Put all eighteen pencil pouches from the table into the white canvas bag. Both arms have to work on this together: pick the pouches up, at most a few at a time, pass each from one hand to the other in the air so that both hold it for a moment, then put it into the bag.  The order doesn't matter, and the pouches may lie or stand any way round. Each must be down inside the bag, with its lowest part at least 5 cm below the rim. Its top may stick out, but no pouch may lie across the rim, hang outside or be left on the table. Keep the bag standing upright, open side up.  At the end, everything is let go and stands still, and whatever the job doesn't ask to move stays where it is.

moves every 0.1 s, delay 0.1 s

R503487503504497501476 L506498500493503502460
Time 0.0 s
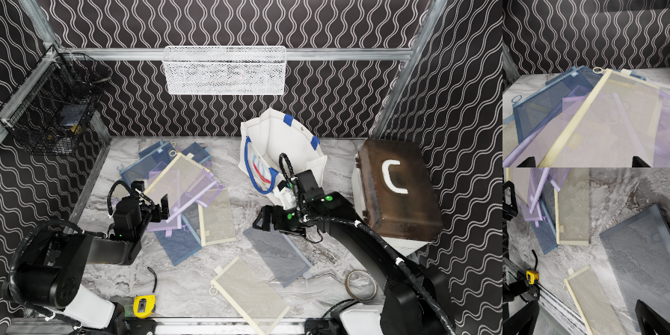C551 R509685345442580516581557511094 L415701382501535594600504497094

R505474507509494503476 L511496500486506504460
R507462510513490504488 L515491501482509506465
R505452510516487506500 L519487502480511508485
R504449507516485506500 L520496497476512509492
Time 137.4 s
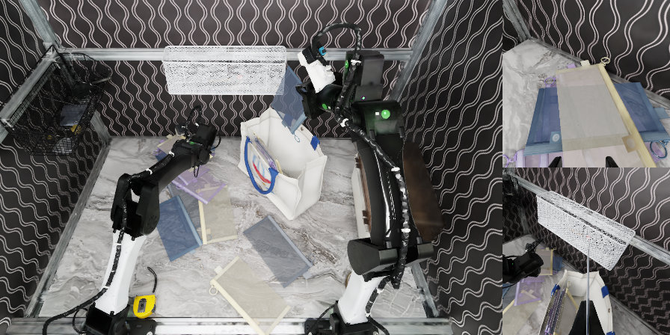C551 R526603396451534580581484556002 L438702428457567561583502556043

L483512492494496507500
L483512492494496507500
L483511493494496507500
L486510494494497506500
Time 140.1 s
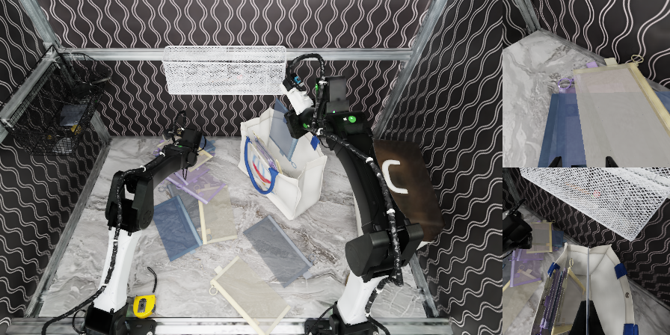C551 R522632403458554573582488556002 L424712432454568557579503561043

R490540510495500494499 L503531502498502499500
R490543510494500494499 L503529500497502499496
R490544510494500494499 L502528498496502499500
R491543509494501494499 L502528496495502500460
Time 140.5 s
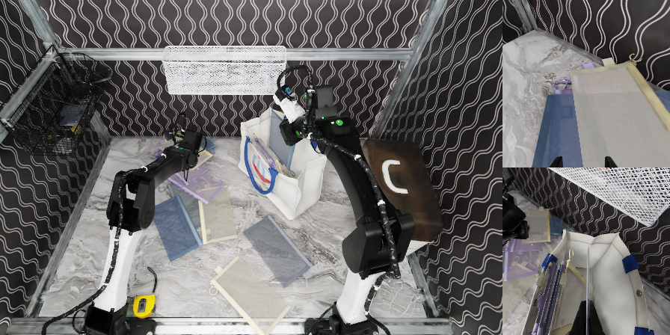C551 R520644406461561569581488557002 L425713433455567559579500561041

R491542509494501494499 L501528495494502500461
R491540507494500494499 L501528494493502500483
R492538507495500495499 L501528494493502500491
R493536505495500495499 L501512494493502500491
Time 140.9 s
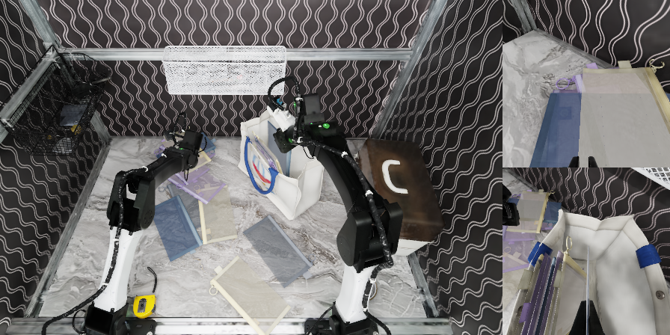C551 R518657409465568565582488557002 L425714434455566560579499561010

R493534504496500496499 L501497493493502500491
R493523502497499497524 L502483490493502500491
R494513500499499498524 L504469489494502499491
R494505499500499499517 L509460483496501499491
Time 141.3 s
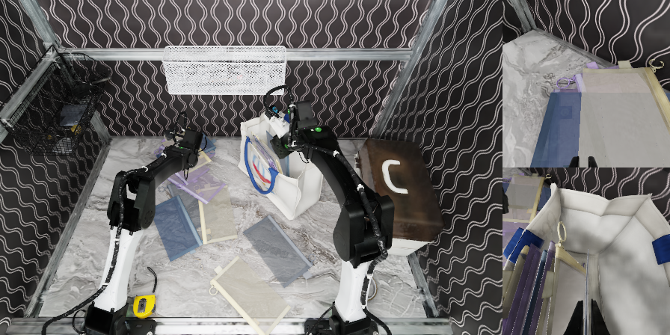C551 R518666410468572562582488556016 L425713433455568558580502560010

R495503499 L514451479
R498492491502498501500 L517445473503505499491
R501480483503498504500 L522440469509509499491
R504467475505497506500 L523438468516513500491
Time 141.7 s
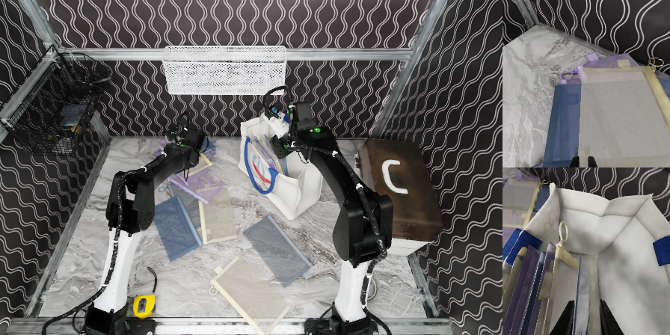C551 R518667410468572562582488556025 L427711425455572553581509557010

R506448471509497509500 L524435475523517499491
R505442467510496512540 L526436482527519498491
R505448464508496514540 L527435486529520497491
R501463459501494516526 L529433489530520496491
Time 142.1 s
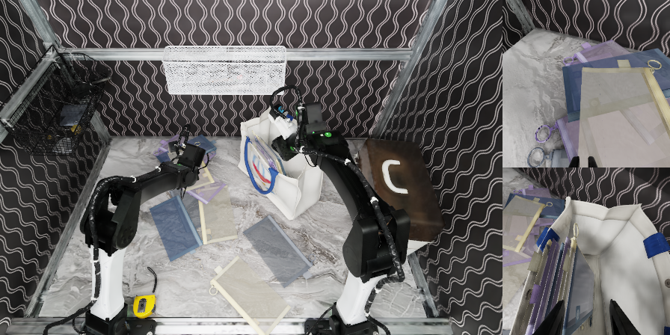C551 R520657402463566565581489557054 L432706409463568563590509543010

R496475455495493517506 L531432487531520495491
R493483451491492518500 L531432486531521495491
R492488447489492518500 L531432484530521495491
R491489444488491518500 L531432483530521495491
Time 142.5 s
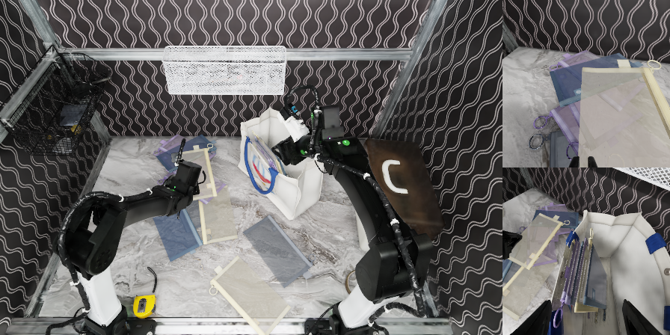C551 R520649391451560563579501561069 L438701398478558579597504523010

R491489443488491518500 L531432481530521495491
R491488443488491519500 L531433479530521495491
R491489442488491519500 L530433477529521494491
R491489443487491519500 L530433476529521494491
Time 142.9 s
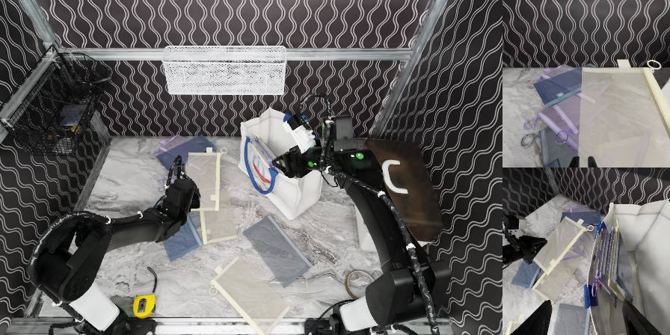C551 R519647377438557554573518565069 L445696388497545589600503502010

R491489443487491519500 L529433474529521494491
R491489443487491518500 L530434472528521494491
R492490442487491518500 L529435470528521494491
R492489442487491518500 L529435469528521493491
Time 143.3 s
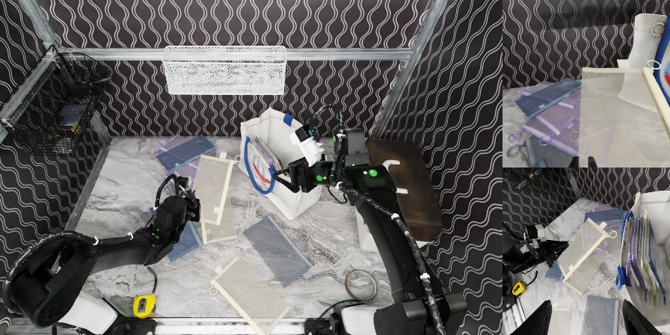C551 R518644363426551545565535567069 L452690377516532593598505481010

R492490442486490519500 L528436467527521493491
R492490442486490519500 L527437466527521493491
R492490443486490519500 L526438464527522493492
R493492457489492514500 L526439463527522493491
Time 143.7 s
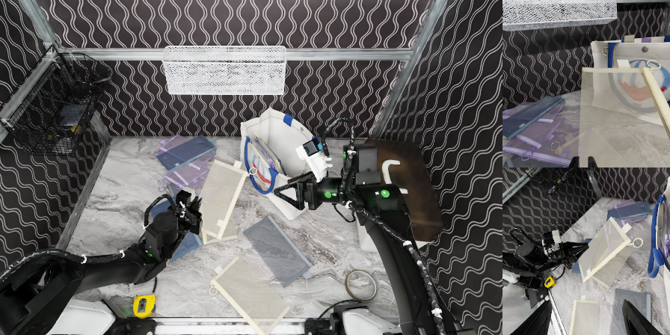C551 R517642348416542535554551567069 L459684367536519591592510462010

R495493472492494510500 L525440461526522493492
R496496484494496506500 L524441462525521492492
R498500489494497504500 L521443465523519492492
R498501490495498503500 L517447470521516492492
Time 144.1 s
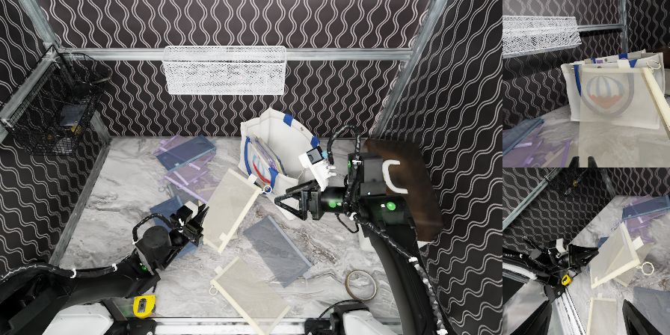C551 R516640342412537530547557567069 L465679356555507583581518445010

R499501491495498503500 L511453478517511492492
R499500492496498502500 L508456481516509492492
R500499494 L507459482515508492492
R500498496 L506460482514508492492
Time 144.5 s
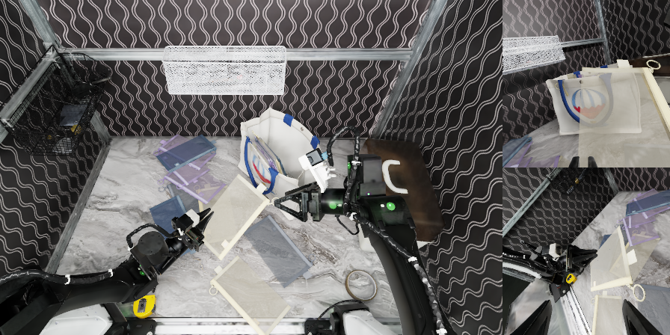C551 R516640340411536527545561565069 L469675351564501577575523437010

R500498498 L505460483513507491492
R500497499 L504459485513507491492
R500498500 L504459485513506491492
L503461485512506491492
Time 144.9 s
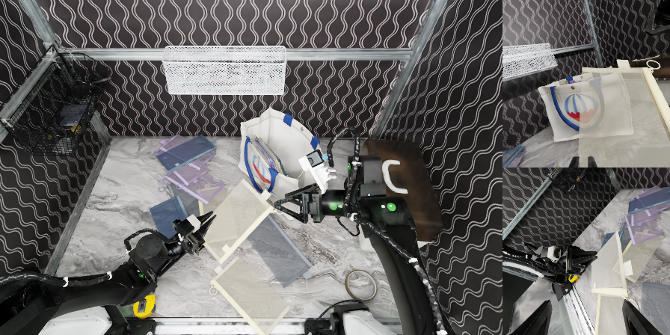C551 R516640339410536526544563564069 L471674348569498573571526434010

R500499501 L503461485512506491492
R500499501 L501463488511505490492
L500464490510503490492
L499465492509502490492
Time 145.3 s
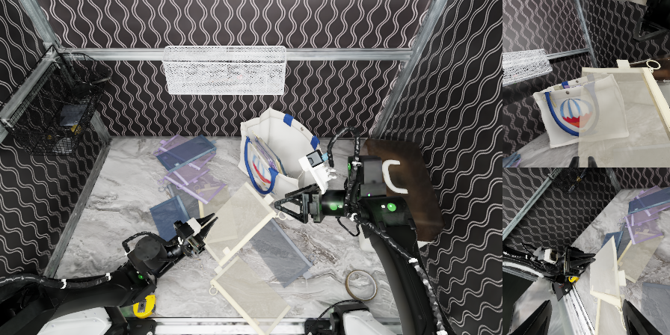C551 R516640339410536526544563565069 L472672345572496570568528432010

L499466493509502491492
L498466494509501491492
L498466494509501491492
L498469495508501491492
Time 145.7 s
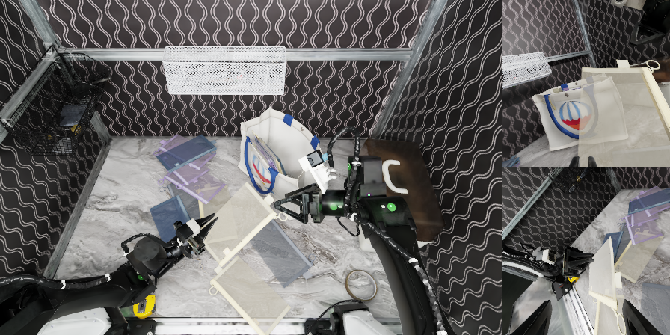C551 R516640339410536526544562565069 L473670345572493569568528432010

R500498501 L498478497505501494492
L500488499502501497492
L501495500
L501498501
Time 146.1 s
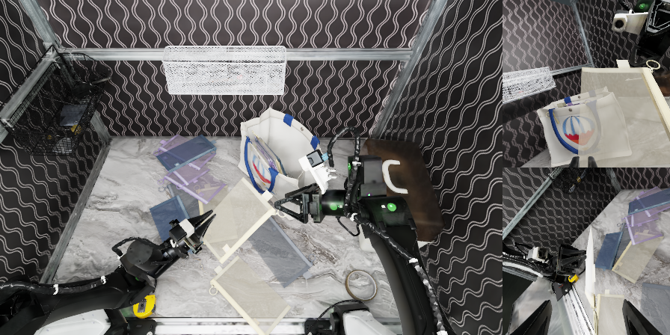C551 R516640339410536526544562565069 L472664343572485568569528433010

L501499502
L501499502
hold
hold
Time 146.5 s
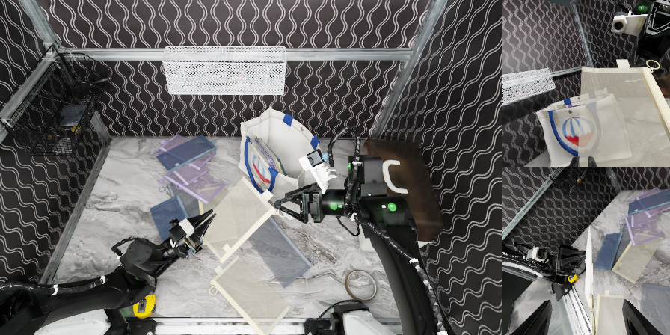C551 R516640339410536526544562565069 L472663343572484567569528433010

L500503501
L500503500
L500503500
hold
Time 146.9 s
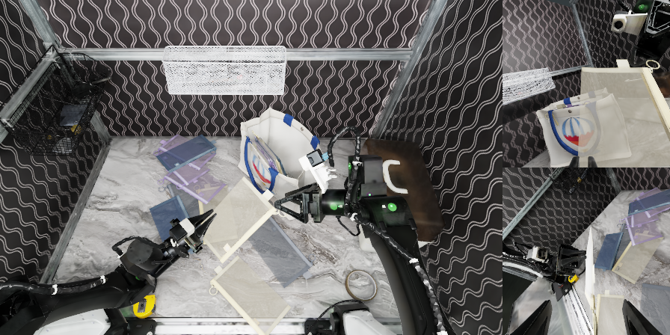C551 R516640339410536526544562565069 L473664343573485567568528433010

hold
hold
R487506505
R474511509
R464517512
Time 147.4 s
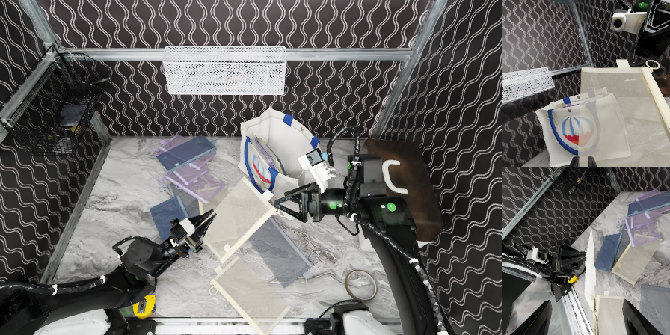C551 R514640339410536526543561567069 L473664343573485567568528432010

R462521516498503500500
R463519521499505501500
R463518523499506501500
R476513519499506501460
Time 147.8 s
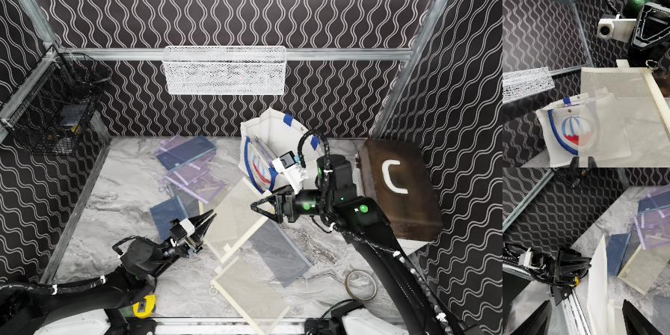C551 R501645341410536523541561568069 L473664343573485567568528432010

R488508514500506501460
R498504509500505501460
R499504503500503500469
R499507501498502500479
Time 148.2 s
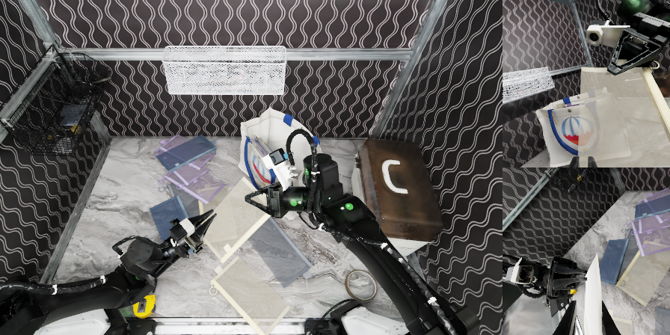C551 R496646346411536527544561566012 L472663343573485567568528432010

R498506497 L500503501
R499506498 L500502501
R499505498
R498503498
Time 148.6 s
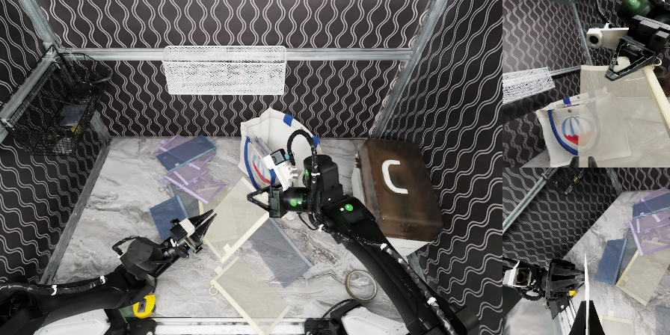C551 R497647346411535528545562564002 L472664343573485567568528432010

R498503498
R498502498
R499502498
R499502498 L500498499
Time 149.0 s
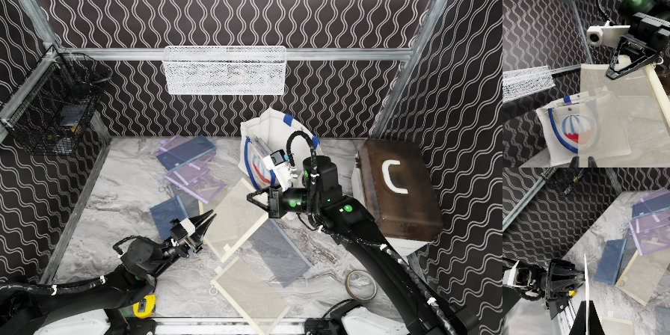C551 R496647346411535528545562565002 L472664344572486568568528432010

R500502498 L500498499
R500502498 L500497499501500498524
R500501498 L500497499501500498524
L500498500501500499519
R503498502
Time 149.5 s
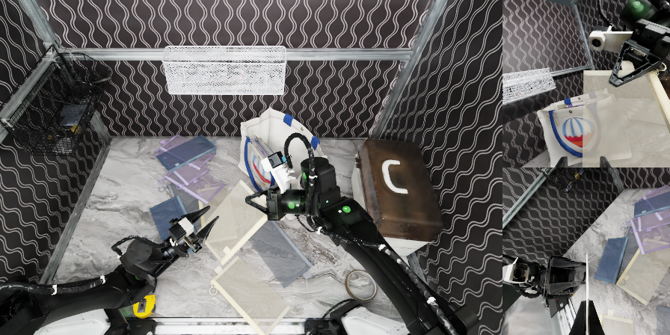C551 R495648345411536527544561566002 L472663344572484567569527433033

R503497503 L501505501
R502497502 L501505500
R504483506503503498499 L490507491
R506470510507505496499 L479508482
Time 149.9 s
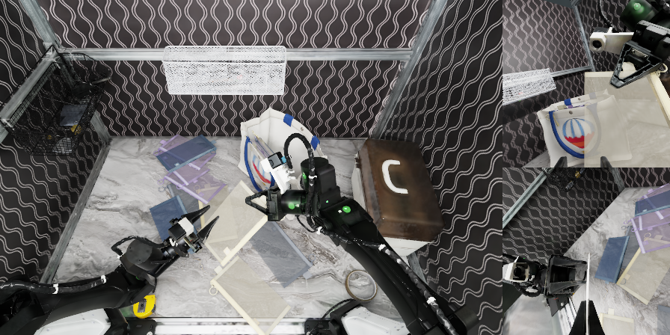C551 R496648345411537526544562565002 L472663344572484567569527433033

R508457515511506494499 L473514482496498502507
R510454517513508492499 L473518489492496502507
R512459518511509491499 L480526499484493504500
R513465517509510489499 L482535505476490505500
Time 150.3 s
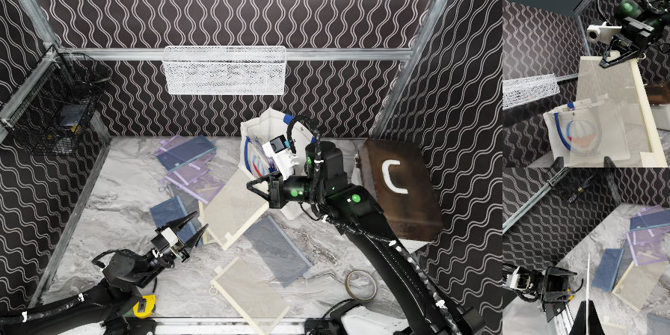C551 R497634348413536533548553570002 L465661337571480567570525433040

R514467517509510489499 L482538509471487505500
R514467518509510489499 L482538510470486505500
R516468519510510488499 L481533512470485504500
R517469522511511488499 L479532512471485504500
